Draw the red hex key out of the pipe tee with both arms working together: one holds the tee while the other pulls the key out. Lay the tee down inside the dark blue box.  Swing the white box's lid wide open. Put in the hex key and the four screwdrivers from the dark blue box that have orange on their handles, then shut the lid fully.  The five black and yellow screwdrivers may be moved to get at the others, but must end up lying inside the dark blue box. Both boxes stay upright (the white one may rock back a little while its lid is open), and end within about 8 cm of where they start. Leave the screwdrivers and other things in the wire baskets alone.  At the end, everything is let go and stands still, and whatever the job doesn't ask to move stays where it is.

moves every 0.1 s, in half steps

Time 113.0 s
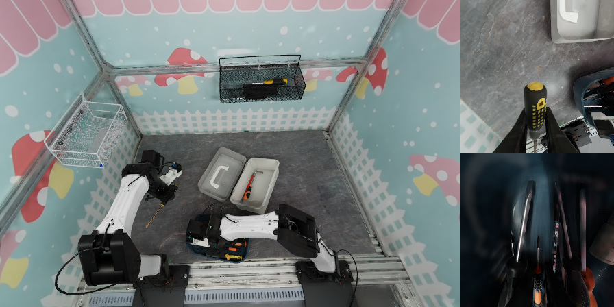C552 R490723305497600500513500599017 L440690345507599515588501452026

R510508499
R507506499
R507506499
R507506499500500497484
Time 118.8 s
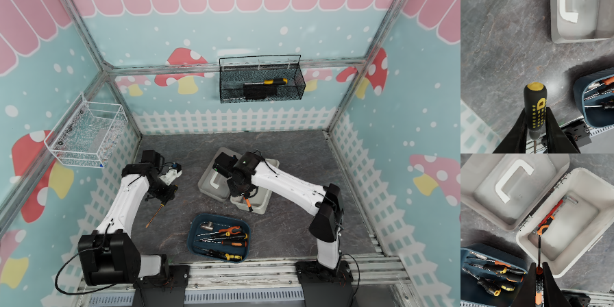C552 R518682351507596528596486524010 L440690345507599515588501452026

R579502609521590497490
R581522608519590494490
R578542599516584494490
R574554589516578494490
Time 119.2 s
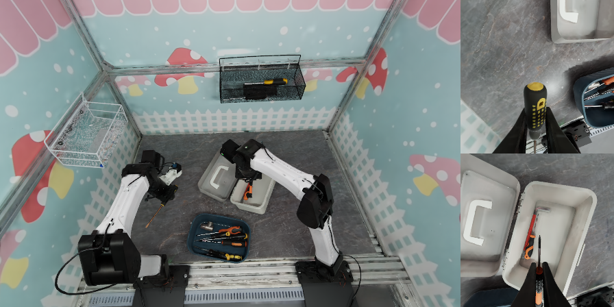C552 R529689367521593528597484481010 L440690345507599515588501452026

R561570556512558495490
R543582534511538498490
R527576516510520499490
R516568509510510499490
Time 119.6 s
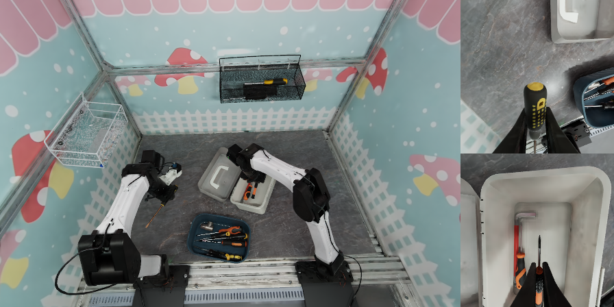C552 R536703370530593523591480463010 L440690345507599515588501452026

R508540515514506504490
R505528514514504504490
R505508514513504502490
R505492514511504501490
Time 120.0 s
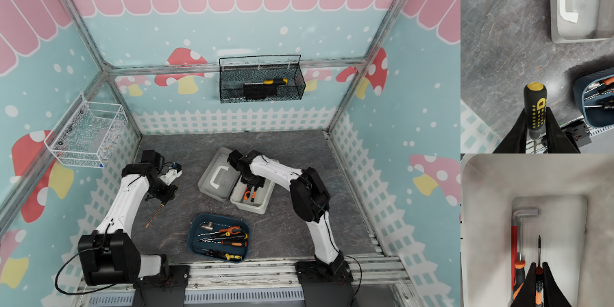C552 R536710371529593525591482462010 L440690345507599515588501452026

R506484513511504501514
R509484508507504499514
R511484506507504499512
R512484505506504497500
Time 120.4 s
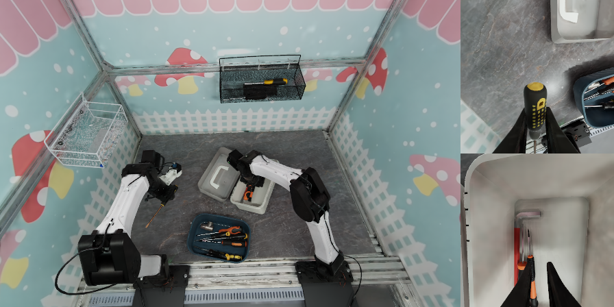C552 R536710371528592526591483461023 L440690345507599515588501452026

R511484503506502497500
R510486502
R504464502
R497442505
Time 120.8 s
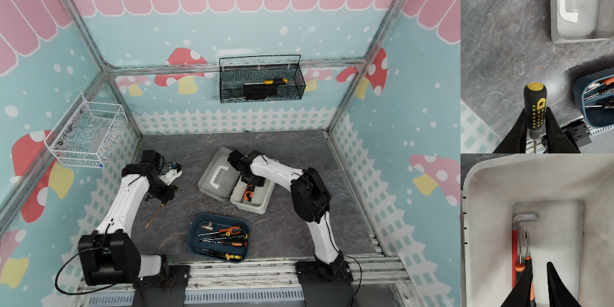C552 R537709372530591527590482460023 L440690345507599515588501452026

R487404504501498501500
R479374500500494503500
R471390467494474500519
R470426433488454495519
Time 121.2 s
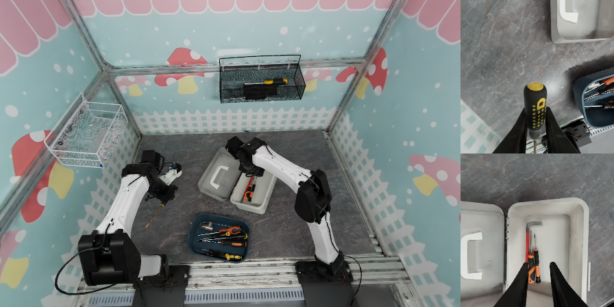C552 R533691374525591533592489463036 L440690345507599515588501452026

R465472395478430490510
R451492383478414493500
R444504384477406499500
R432506391480402505500
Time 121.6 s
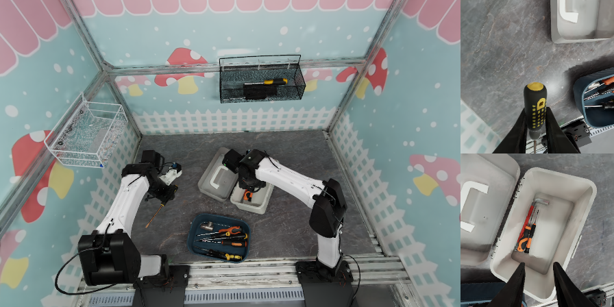C552 R529688356518593532598481501041 L440690345507599515588501452026

R423510397480402507500
R421516397480400507500
R421524394480400507500
R422530390480400507500
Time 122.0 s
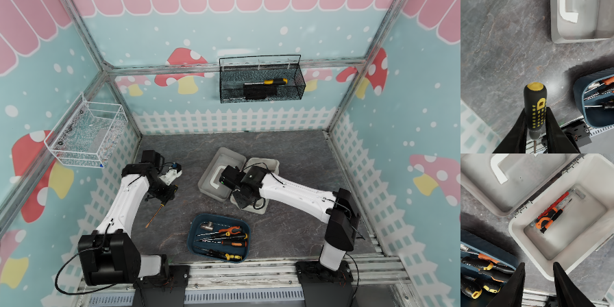C552 R521691341503596528587483547041 L440690345507599515588501452026

R421536388480400510500
R420538387480400510500
R421544385478398512500
R420544384478398512500
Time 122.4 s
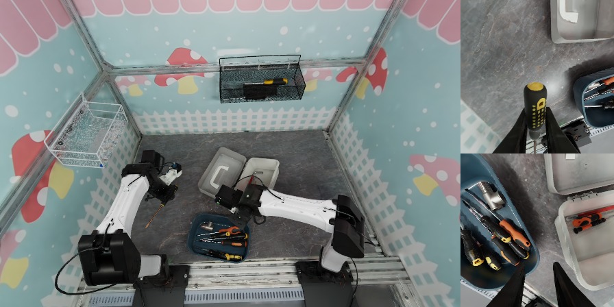C552 R513698324493598518556489582041 L440690345507599515588501452026

R425542390478406512500
R429536397481412512500
R442532418482430510500
R455532435484446506500
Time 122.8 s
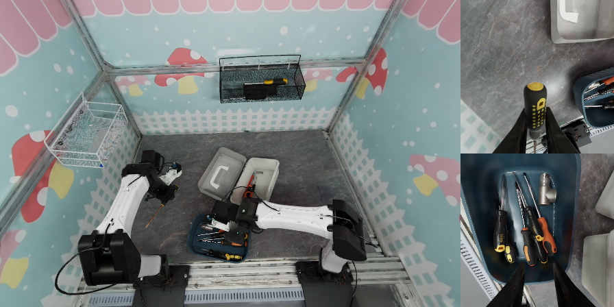C552 R505701312485598508522495597041 L440690345507599515588501452026

R470528457487464504500
R478526469489476502500
R483522475490484501500
R486520475489488499500
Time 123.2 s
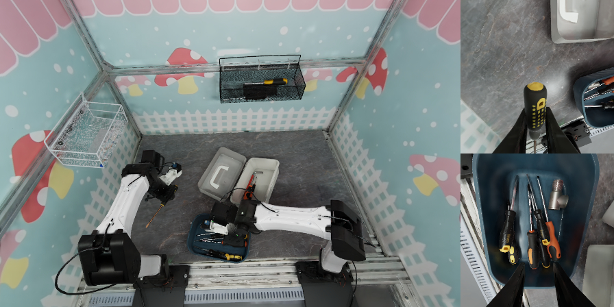C552 R503702311483598506514496599041 L440690345507599515588501452026

R487520477489490499500
R487520477489490499500
R488516481492492500500
R491508487493494501500
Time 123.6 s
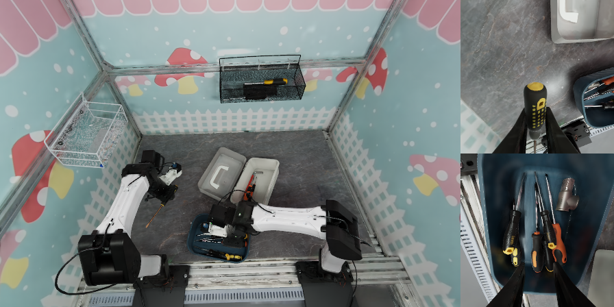C552 R502705308484599502511500599041 L440690345507599515588501452026

R493502493
R496498498
hold
hold
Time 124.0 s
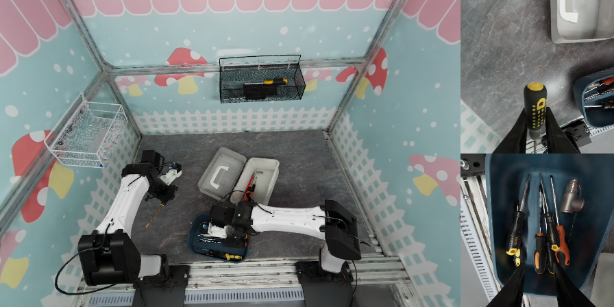C552 R501705307483599500509502600041 L440690345507599515588501452026

hold
R500498503
hold
R500498503
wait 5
R499516501503500500490
R499534501503500500490
R499554501503500500494
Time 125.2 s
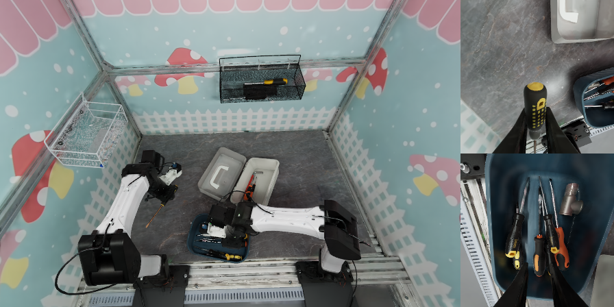C552 R500706308482598500509502600032 L440690345507599515588501452026

R504574499
R504570496
R499558496
R495544494
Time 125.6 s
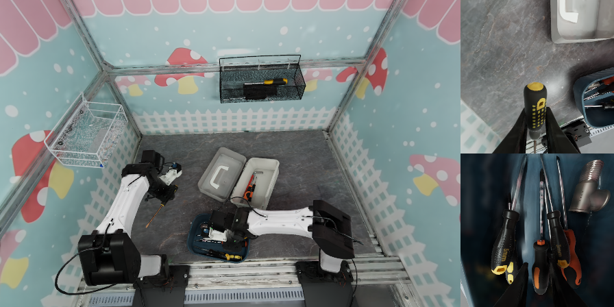C552 R501715307484599500509502600032 L440690345507599515588501452026

R495540491
R499540493
R504542496
R506532497
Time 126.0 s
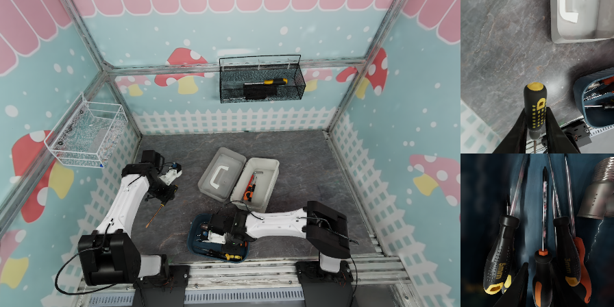C552 R500720306482598500508501600032 L440690345507599515588501452026

R509524498
R509516498
R510514496
R511514498
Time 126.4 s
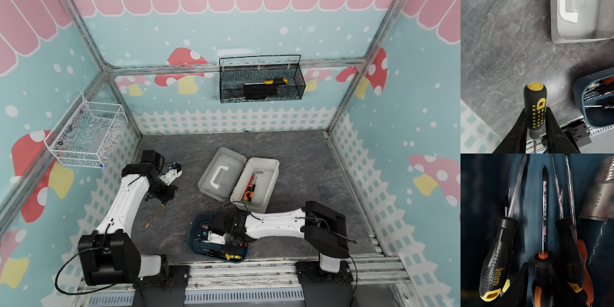C552 R499721307481598501508501600032 L440690345507599515588501452026

R511514498
R511512498
R506508497
R506506497
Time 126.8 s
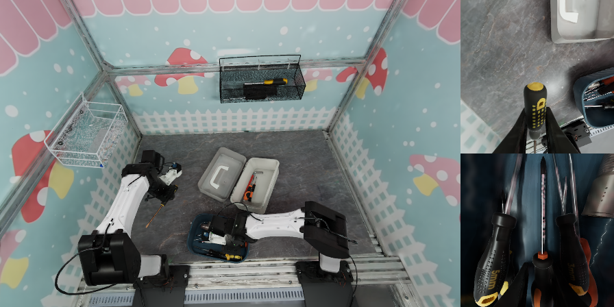C552 R500722306482598501509501600032 L440690345507599515588501452026

R506504497
R504502499
hold
hold
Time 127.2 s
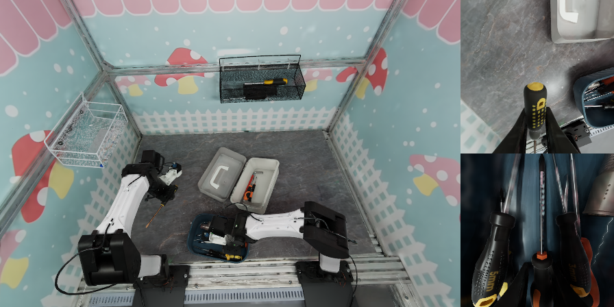C552 R500722306482598501509500600032 L440690345507599515588501452026

R500500500500500500468
R500500500500500500468
R501500499499500499477
R501500499500500500477
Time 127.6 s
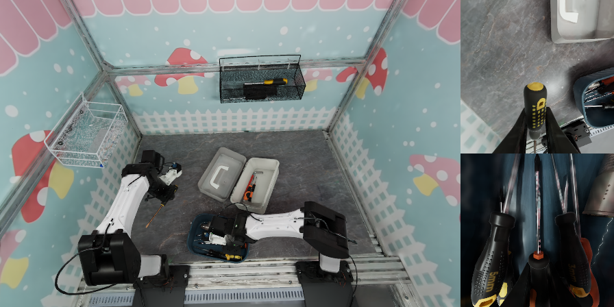C552 R500722306482598501509500600024 L440690345507599515588501452026

R501500499500500500477
R501482499
R501462499
R501430499
R499398499
R497364500
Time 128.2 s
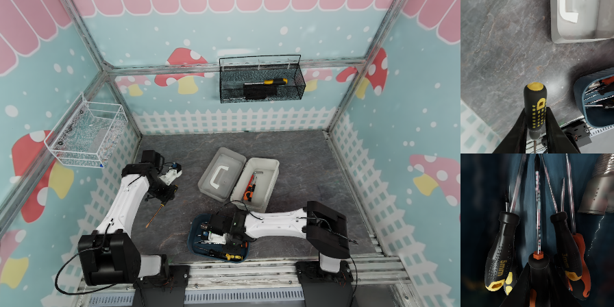C552 R501717306486599500509501600024 L440690345507599515588501452026

R497342500503500506490
R500360500503500506490
R507390499
R516436497
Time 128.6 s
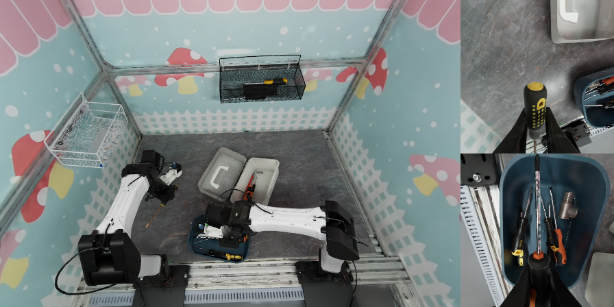C552 R499700306483599501509501600024 L440690345507599515588501452026

R514460498
R508466500
R498466504502500509490
R493464504504500510490
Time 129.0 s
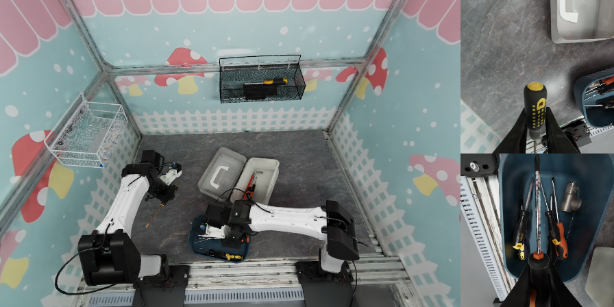C552 R501700306487599500509502600024 L440690345507599515588501452026

R491464505504500510490
R491466505504500510490
R491472505502500509490
R496486504
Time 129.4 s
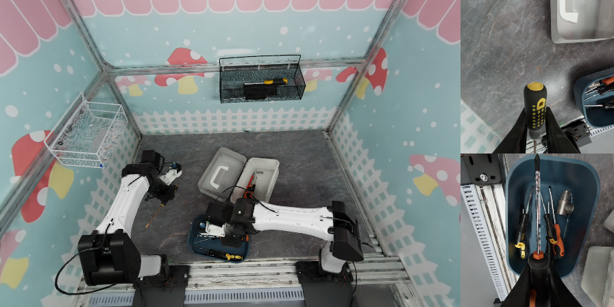C552 R500696306483599501509501600024 L440690345507599515588501452026

hold
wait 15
R505500509501510499490
R510496518504518499490
R522488539507542499490
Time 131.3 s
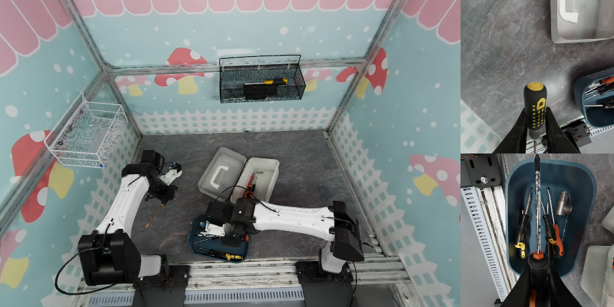C552 R500695307483598502512500599024 L440690345507599515588501452026

R533480561513562499490
R547472579516580499490
R552462585518588500490
R556456587521592503490
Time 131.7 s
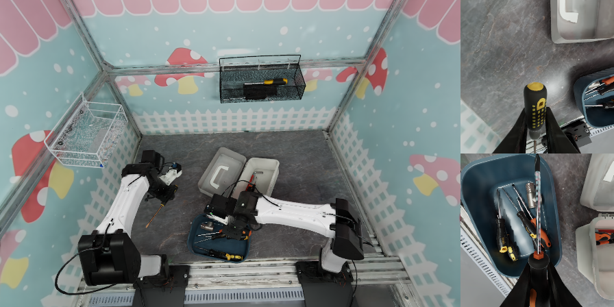C552 R506694317488599512545494589024 L440690345507599515588501452026

R555454588522594504490
R553454589524594506490
R552456591527596506490
R553462589527596506490
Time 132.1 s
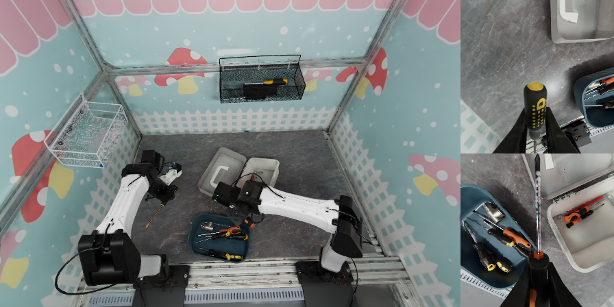C552 R513689329495597525578488561024 L440690345507599515588501452026

R555472588525596504490
R558484588524596503490
R558492588524596500490
R558494585524594500490
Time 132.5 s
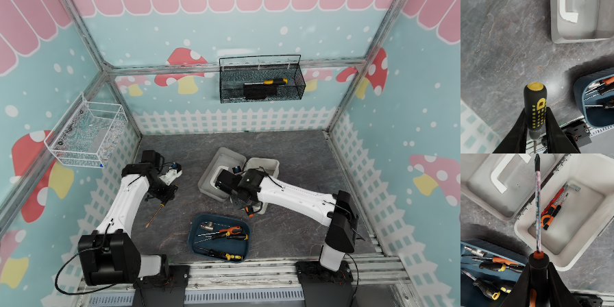C552 R520688341506594533597487520024 L440690345507599515588501452026

R558492585527594500490
R561492583526594499490
R563494583524594497490
R561500574522588494490
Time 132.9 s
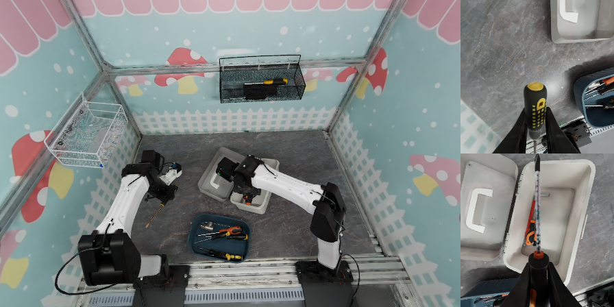C552 R525688352518592535597488480024 L440690345507599515588501452026

R562504566519582491490
R556526547512566486490
R551544533505552482490
R547572514502534482490
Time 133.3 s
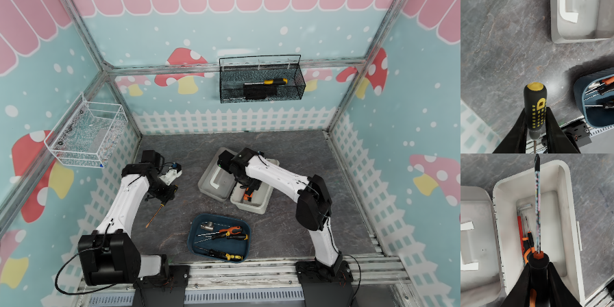C552 R531694361532590529583488446024 L440690345507599515588501452026

R544588504502522485490
R537584499505512488490
R528574504507508493490
R518552514510506496490
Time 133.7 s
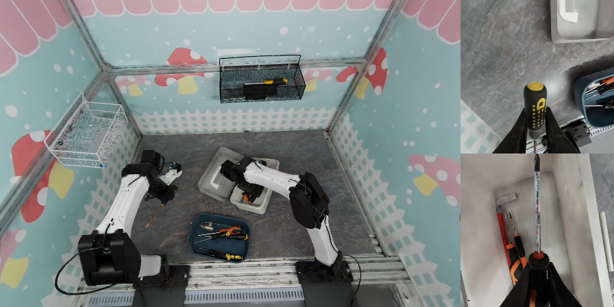C552 R535707359537589525580483442024 L440690345507599515588501452026

R515542514510506496490
R515524514510504496490
R516514509507504493490
R519506507506504492514
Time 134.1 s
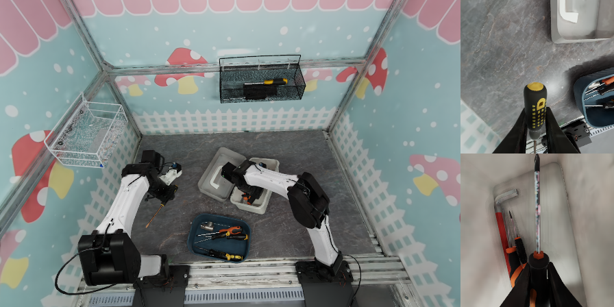C552 R534711360535590527580486442024 L440690345507599515588501452026

R519502507505504490514
R521502505505504490513
R521502503505504490500
R520502501503504492500
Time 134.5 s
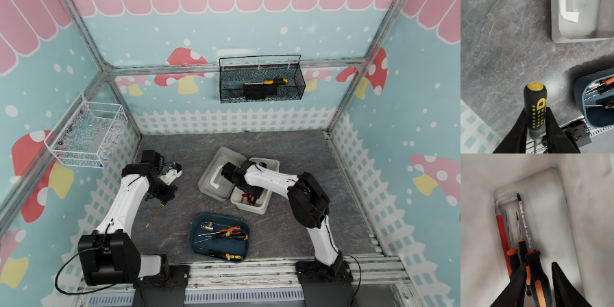C552 R535711360537589528579486441037 L440690345507599515588501452026

R516502499502502493500
R506478500
R499456501
R489414502
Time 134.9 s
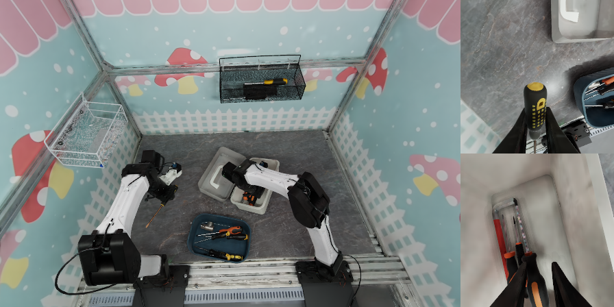C552 R537710361539587528578484440037 L440690345507599515588501452026

R481380506
R483394496500494500488
R491426481499488499488
R485470457490466495493
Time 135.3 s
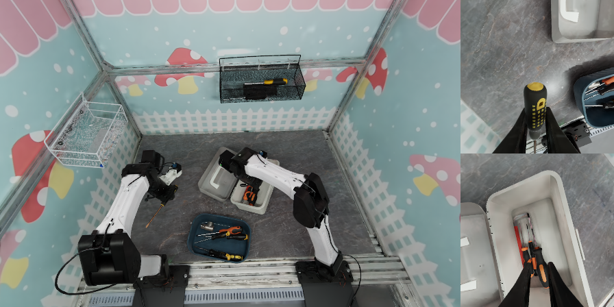C552 R533695364537587532579488440026 L440690345507599515588501452026

R465478446489446497500
R445476439487424501500
R427470442487412506500
R420472443484406509500
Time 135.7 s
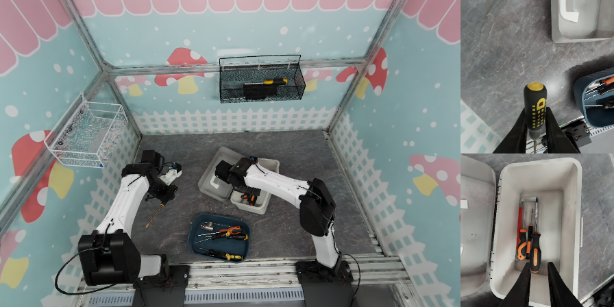C552 R528694355530588536593480470026 L440690345507599515588501452026

R415478442480402507500
R413482439477400507500
R411484437476400506500
R412482434475398509500
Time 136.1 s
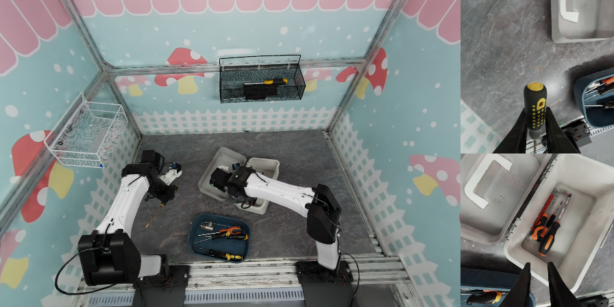C552 R520694348517591536597477510026 L440690345507599515588501452026

R413480430475398509500
R413480427475398509500
R412478426475396509500
R411476424475396509500
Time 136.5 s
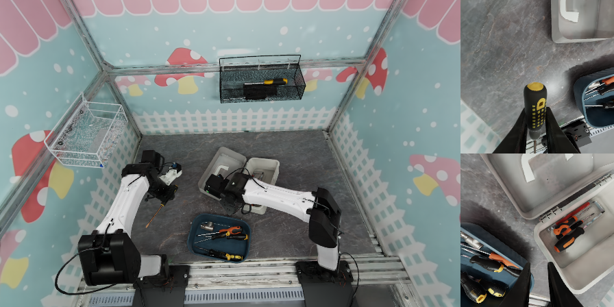C552 R509695338504596528578480560026 L440690345507599515588501452026

R408474427474396510500
R405478427474396510500
R408492421473394506500
R418512418472396501500
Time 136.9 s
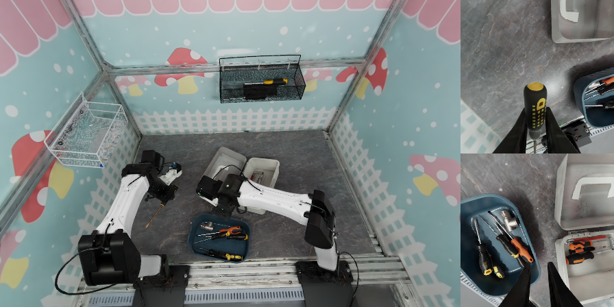C552 R497693331493598517543488590026 L440690345507599515588501452026

R424518415472400501500
R437534427474416504500
R447546438478432506500
R460548453483452508500
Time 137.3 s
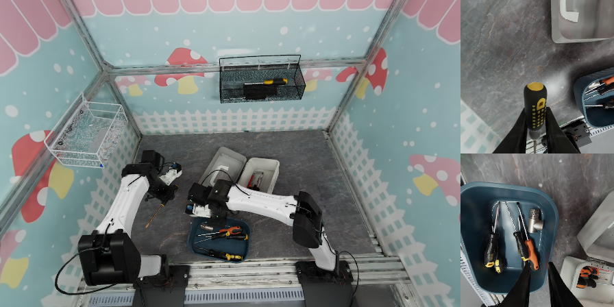C552 R490700324493600505508495600025 L440690345507599515588501452026

R465550464487466509500
R470532470488478511500
R470514476489484512500
R470500476489486512500
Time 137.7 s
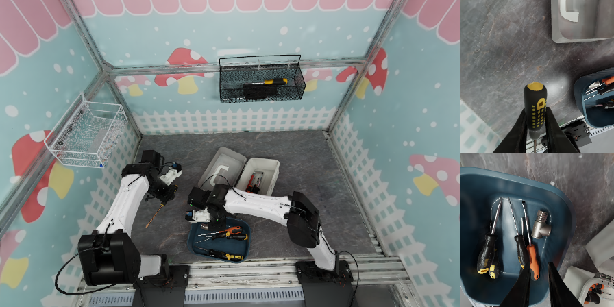C552 R489705323493600503501497600025 L440690345507599515588501452026

R473498476491488511500
R476498476491490511500
R476498476491490511500
R478498479491492508500
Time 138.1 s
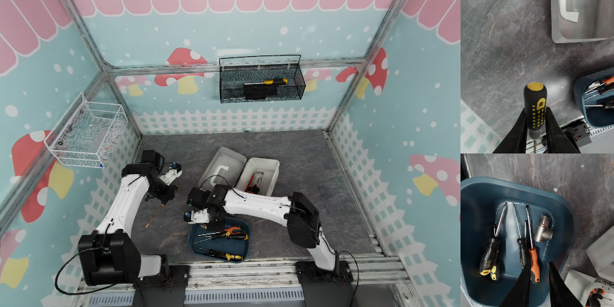C552 R487705321490600501498499600025 L440690345507599515588501452026

R487500485493494507500
R493500493496498504500
R496498498
hold
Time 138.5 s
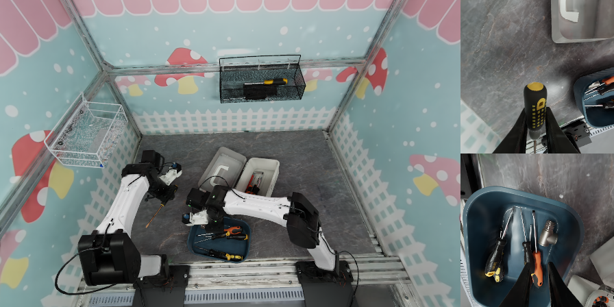C552 R485705320488599498496502600025 L440690345507599515588501452026

hold
hold
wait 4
R503516497501496499486
R503534495500492497486
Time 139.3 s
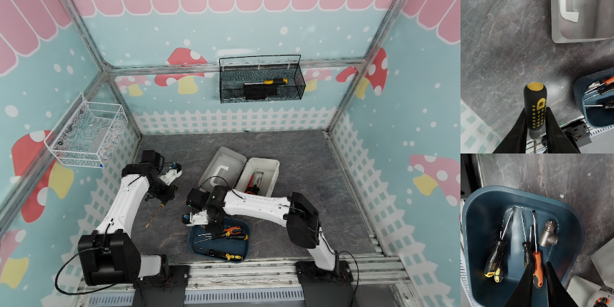C552 R486707319488599498496502600016 L440690345507599515588501452026

R505548493500488497492
R499554493503486500500
R496556496501490501500
R495554497501492501500
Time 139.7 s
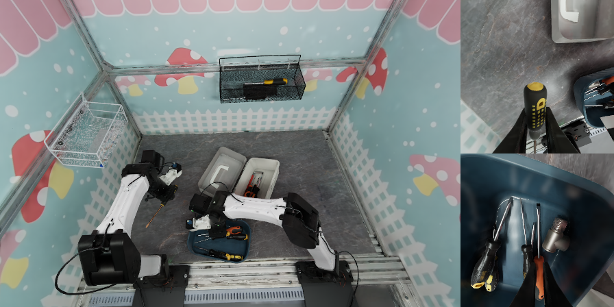C552 R488714318490599497492502600012 L440690345507599515588501452026

R493546501503496503500
R494540503
R491526502
R489516502
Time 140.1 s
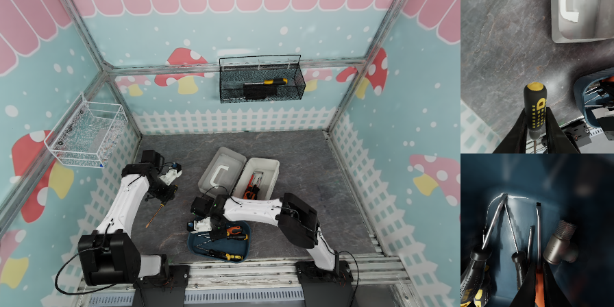C552 R487719318489599497491502600012 L440690345507599515588501452026

R487512501
R486510499
R486506499
R486504499
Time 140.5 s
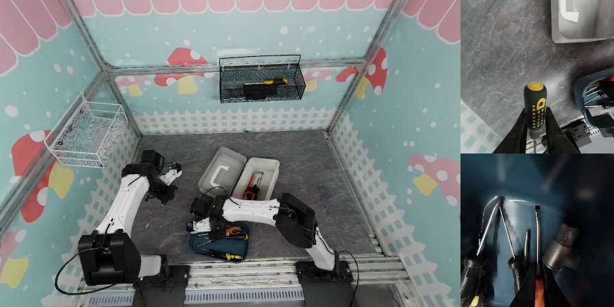C552 R486721319489599498491501600012 L440690345507599515588501452026

R492508500
R497514500
R499514499
R499514499
